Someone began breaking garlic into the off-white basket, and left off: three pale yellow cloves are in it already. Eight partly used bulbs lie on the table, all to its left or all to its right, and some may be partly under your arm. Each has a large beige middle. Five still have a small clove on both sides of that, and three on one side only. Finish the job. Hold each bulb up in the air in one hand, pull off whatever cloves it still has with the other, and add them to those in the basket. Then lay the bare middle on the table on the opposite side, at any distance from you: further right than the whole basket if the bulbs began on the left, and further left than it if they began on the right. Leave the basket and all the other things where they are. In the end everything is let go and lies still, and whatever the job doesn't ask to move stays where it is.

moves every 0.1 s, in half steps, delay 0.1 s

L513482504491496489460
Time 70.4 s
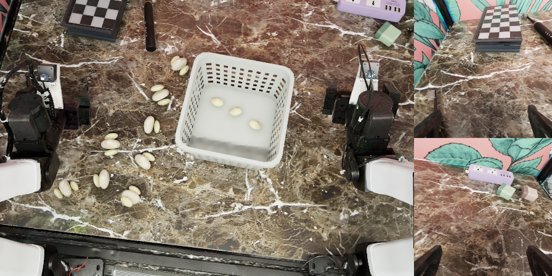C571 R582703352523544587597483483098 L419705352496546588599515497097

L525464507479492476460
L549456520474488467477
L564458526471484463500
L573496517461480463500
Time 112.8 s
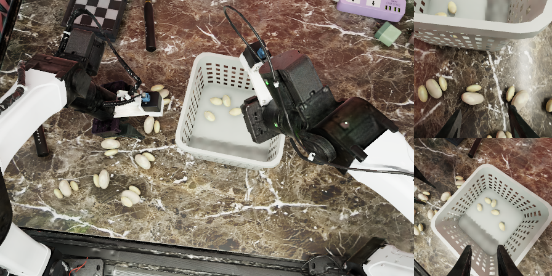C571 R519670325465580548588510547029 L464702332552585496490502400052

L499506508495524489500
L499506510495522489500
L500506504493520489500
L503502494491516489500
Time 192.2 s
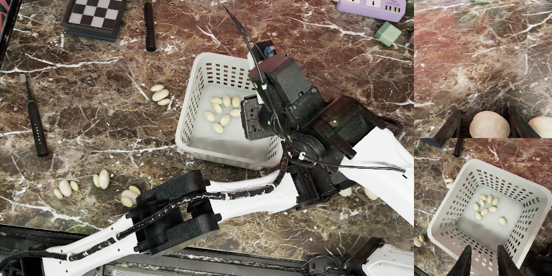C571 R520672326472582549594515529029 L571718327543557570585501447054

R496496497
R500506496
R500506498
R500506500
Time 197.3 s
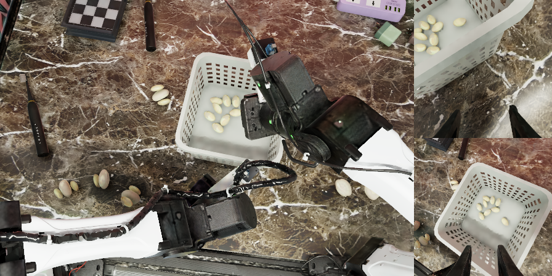C571 R519670325470582549594517530029 L508704295533580550572513432054

L398500509493510511500
L420496506495508509500
L426496503495508509500
L418500502493510509500
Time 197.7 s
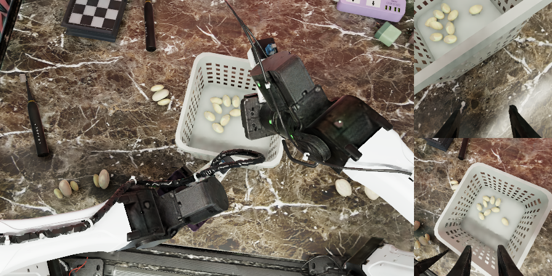C571 R519670325470582549594517530029 L497703298532583546569513429054

L396504507491510511500
L418502502493510509500
L423502496493512509500
L418508492491514511500
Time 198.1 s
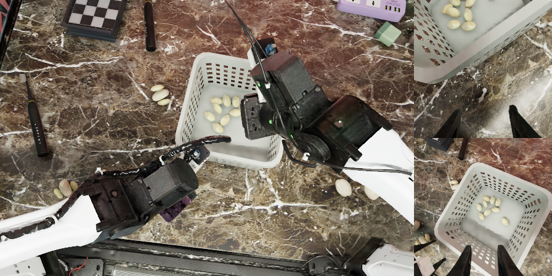C571 R519670325470582549594517530029 L485702301530585543567513427054

L401508494491514511500
L421506494493510509500
L426506485493514509500
L421510482489516511500
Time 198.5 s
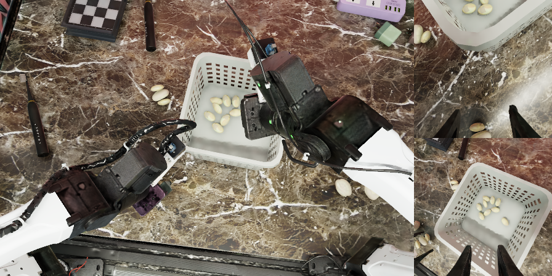C571 R519670325470582549594517530029 L474701303528587541566514426054

L401512482489514511500
L423510481491512509500
L428512473489516509500
L424514469487518510500
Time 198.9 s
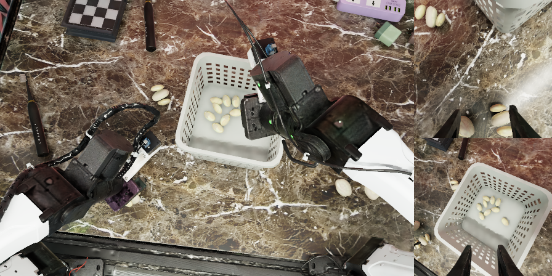C571 R519670325470582549594517530029 L461701304525589538564515425054

L406512471487516510500
L430510468489516507500
L437512462489520507500
L435514460487522506500
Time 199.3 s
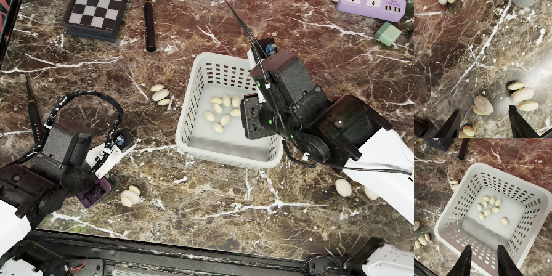C571 R519670325470582549594517530029 L449700305522591535562515423054

L415510464487518506500
L441510465488518503500
L451510464490524503500
L458508469492526501500
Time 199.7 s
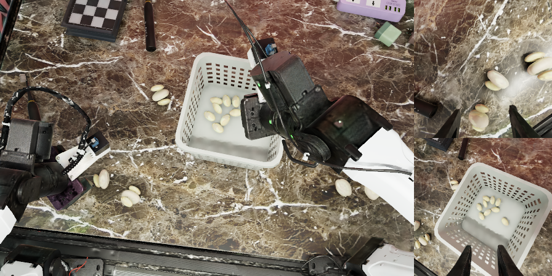C571 R519670325470582549594517530029 L436702303519594529560513421054

L448508474492518501500
L459506477494518501500
L475500481496520499500
L488506485498518498500
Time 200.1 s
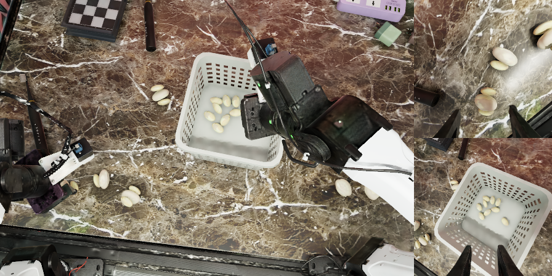C571 R519670325470582549594517530029 L426704300517596524556510418054

L497512488498516498500
L501516488498512498500
L501518490498508498500
L501520490498506498500
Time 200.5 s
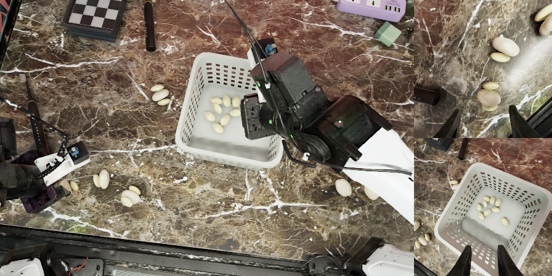C571 R519670325470582549594517530029 L424705300517596521550510414054

L501524488496506499500
L498526486496504499500
L500522484
L502516484
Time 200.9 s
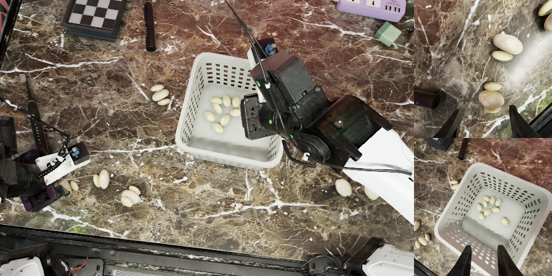C571 R519670325470582549594517530029 L423707301517597520548509413054

L504512485
L504512483
L504512483
L504508485
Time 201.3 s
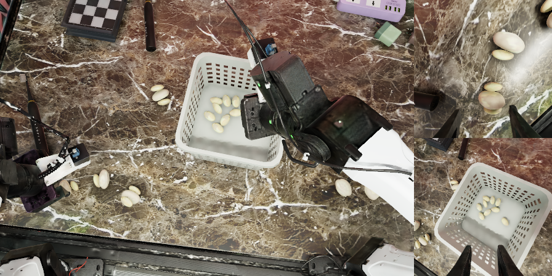C571 R519670325470582549594517530029 L423709300517597519547508412054

L503500494
L503498496
L503500496
L503500496
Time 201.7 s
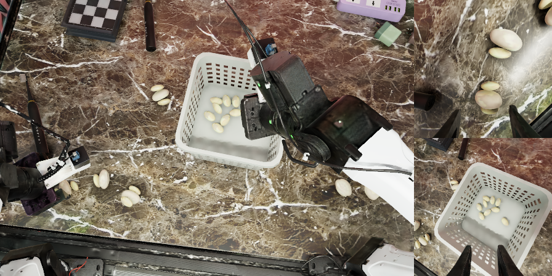C571 R519670325470582549594517530029 L423709299517597520548509412054

L503500496
hold
hold
hold
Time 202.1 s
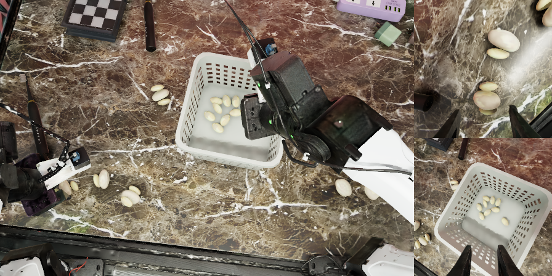C571 R519670325470582549594517530029 L423709299518596519548508412054

hold
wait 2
L500514504500502498500
L502526504
L503534506
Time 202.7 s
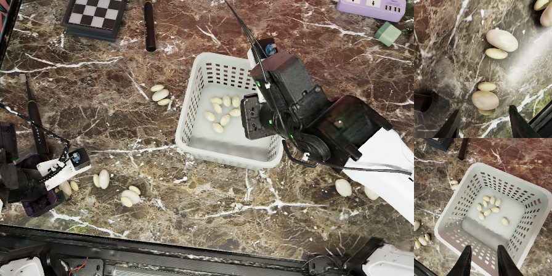C571 R519670325470582549594517530029 L424709298519597518547507412054

L501530510502502498500
L500522516
L500520518
L500520516
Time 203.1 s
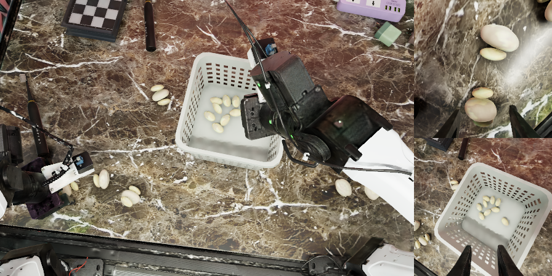C571 R519670325470582549594517530029 L424714298520597516547505412054

L502520514502500498500
L501520512
L501514512
L499508510
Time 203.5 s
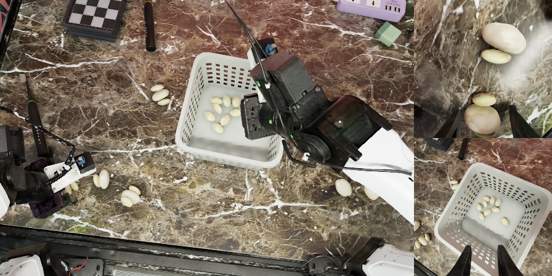C571 R519670325470582549594517530029 L425717299521596516547505412054

L499504510
L499502508
L499504506
L500504504
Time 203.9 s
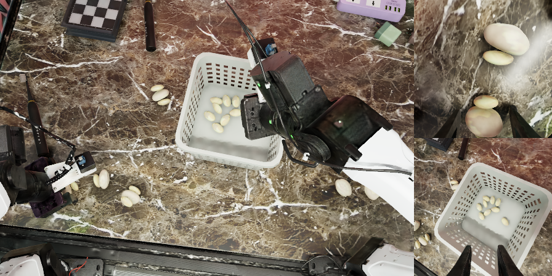C571 R519670325470582549594517530029 L425717299521596517547505412054

L500502504
hold
hold
hold
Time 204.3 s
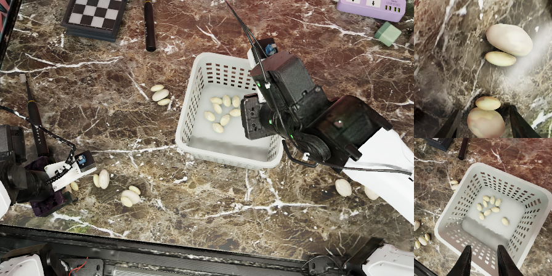C571 R519670325470582549594517530029 L424717300521596517547506412054

hold
L500500500500500500460
L500500500500500500460
L500500500500500500464
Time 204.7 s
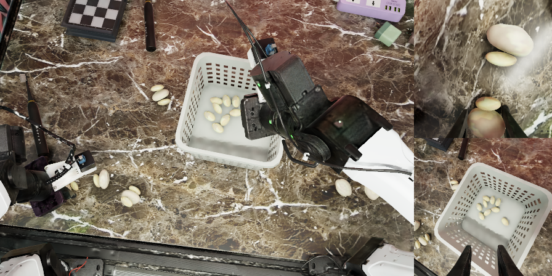C571 R519670325470582549594517530029 L424717300521596518547506412037

L500500500500500500464
L500500500500500500464
L502472500503504496490
L504442500509506491490
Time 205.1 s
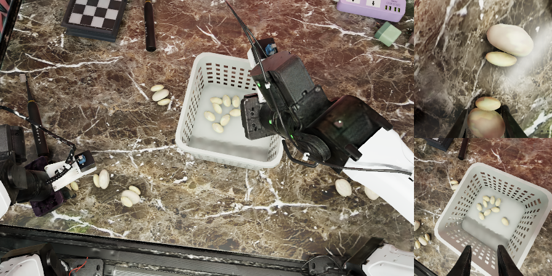C571 R519670325470582549594517530029 L425717300522596518547506412037

L519418508518512484490
L534402516525518477490
L535426510520518479490
L549438506519518475490
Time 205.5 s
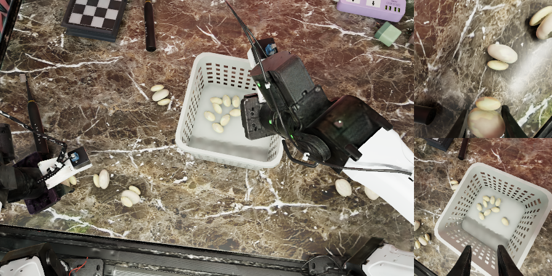C571 R519670325470582549594517530029 L427707301529592525543511411037

L562442510523518473490
L554448513522516479490
R479504491496498515500 L565448520525516477490
R459506481492496529500 L572448525529514474490
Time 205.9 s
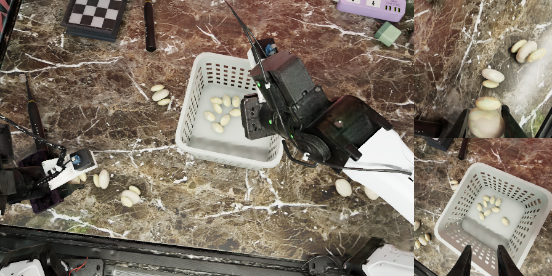C571 R519671325470582549594517530029 L434702302541586530537514408037

R459506479490496530500 L562454527528510478490
R446496472489496540500 L564456528529510476490
R436486472488496548500 L570460532529510474490
R444484475491496541500 L560466527525508477490
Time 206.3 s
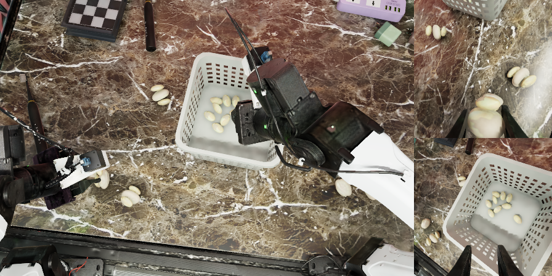C571 R514675322460581543591529529029 L444696304552578536531522407037

R440482473487494544500 L564458532531506476490
R434480472486494548500 L569450538537506473490
R442482475489494542500 L561454535533506478490
R438480469487494544500 L563448538535504475490
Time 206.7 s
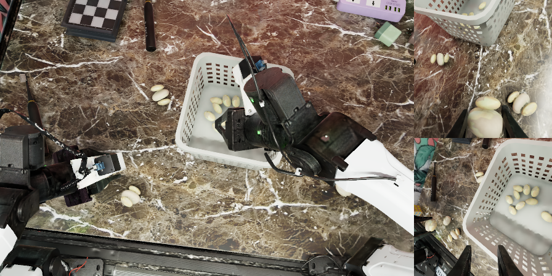C571 R507677318446576536584547526029 L455694306562568539527529408037

R432476470486492548500 L568444544539504473490
R442476475487494542500 L559448539535502477490
R445474477487492542500 L556444543537500477490
R447472478487492540500 L548442548538496479490
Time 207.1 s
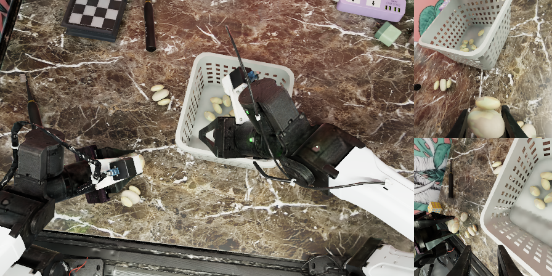C571 R499678314434569529575562523029 L465691307572556542524536410037

R449478478487492538500 L548448544538496479490
R457482481488492532500 L539450539532496482490
R462486489493494523500 L531450538532494482490
R469490496496494517500 L527448537532492484490
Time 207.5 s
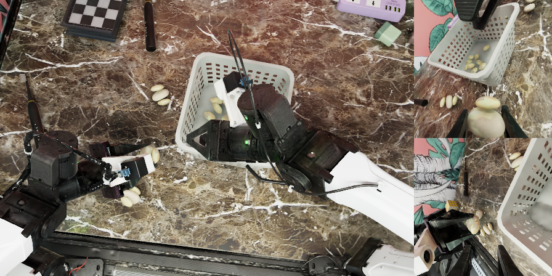C571 R493677311424560524565574520029 L472689310576546545525543413037

R473492497499494512500 L524452531530494484490
R478494499499496508500 L520456530527494487490
R480496499499496508500 L516456530525494487490
R482496498501496506500 L517458526525494487490
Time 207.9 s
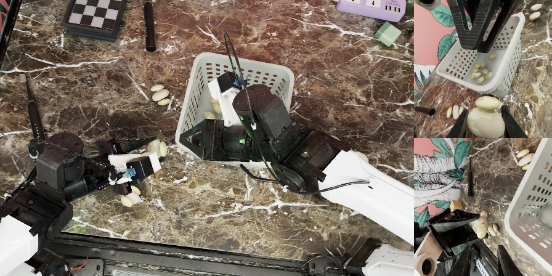C571 R490678311422558523562576519029 L476686312579538548527549417037

R482496500501496506500 L517460522525494487490
R484496500501496506500 L515462520523494487490
R486494500501496506500 L509462521519494490490
R490490499501496506500 L503462522517494492490
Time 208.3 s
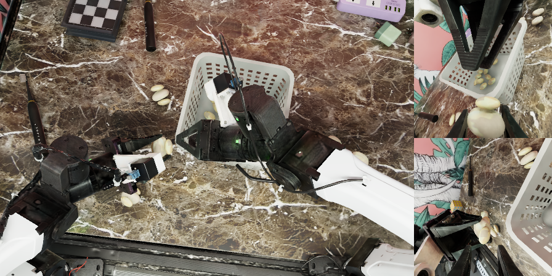C571 R489679312421558522561577519029 L479685313580534549528552419037

R492488497501496506500 L500466518513494492490
R492488497501496506500 L500468516513494492490
R492490497501496506500 L500470516511494495490
R494490499 L500472516511494495490
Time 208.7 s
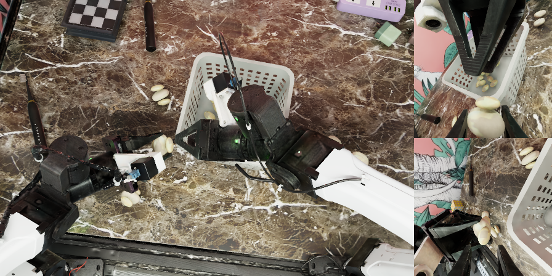C571 R488678312421557522560577519029 L479684313580532550528553420037

R496494499 L500476514509494495490
R498496500 L499480510507496495490
L501484506506496497490
L500490504
